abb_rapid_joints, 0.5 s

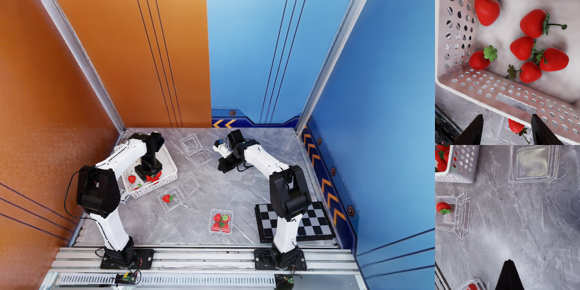R joints 24 107 83 -45 -27 -8, 365 -69 130, 12 54 -83, 62 -69 -36, 0. L joints -12 108 88 -78 -12 -62, 322 268 119, -7 23 -97, 74 -64 -20, 54. Camera -132 -66 892, 65 1 -76, 1 -100 -1
T_ROB_R: MoveAbsJ [23.6,107.2,83.2,-45.0,-26.9,-8.2], vmax, fine, tool0;
T_ROB_R: g_MoveTo 0.0;
T_ROB_L: MoveAbsJ [-12.4,107.5,87.9,-77.5,-11.8,-62.5], vmax, fine, tool0;
T_ROB_L: g_MoveTo 53.8;

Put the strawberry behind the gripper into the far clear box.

T_ROB_R: g_MoveTo 0.6;
T_ROB_L: MoveAbsJ [-5.2,109.3,88.7,-69.6,-0.4,-42.3], vmax, fine, tool0;
T_ROB_L: g_MoveTo 54.3;
